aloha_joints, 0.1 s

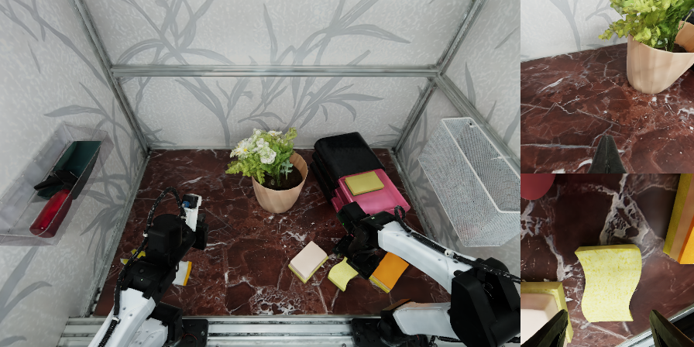R joints 24 76 44 -58 0 70, 179 -223 66, 0 1 -100, -73 -69 0, 75. L joints -15 36 28 -17 2 0, 264 224 208, 86 -27 -43, -30 -95 1, 0. Camera -131 57 882, 64 0 -77, 0 -100 0
[-0.265, 0.636, 0.488, -0.302, 0.029, 0.001, 0.00, 0.421, 1.333, 0.771, -1.013, -0.002, 1.217, 0.79]

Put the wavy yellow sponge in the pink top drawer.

[-0.265, 0.636, 0.488, -0.302, 0.029, 0.001, 0.00, 0.430, 1.346, 0.727, -0.955, -0.002, 1.227, 0.90]
